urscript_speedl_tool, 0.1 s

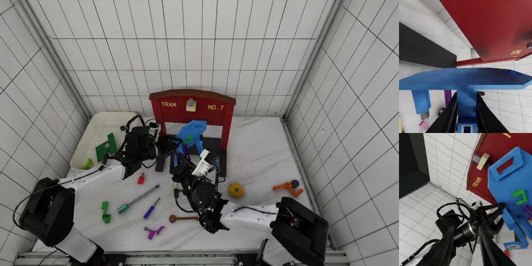R -75 592 400, -44 -20 88, 34 87 36, 41. L -87 679 516, 75 36 55, 45 -89 -4, 28. Camera 880, 0 76 64, 100 0 0

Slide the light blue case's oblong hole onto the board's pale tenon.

speedl(in_tool([-0.057, 0.120, -0.021, -0.28, 0.33, 0.53]), a=5) # right
rq_move(140) # right
speedl(in_tool([0.003, 0.034, -0.045, -0.39, -0.15, -0.27]), a=5) # left
rq_move(255) # left
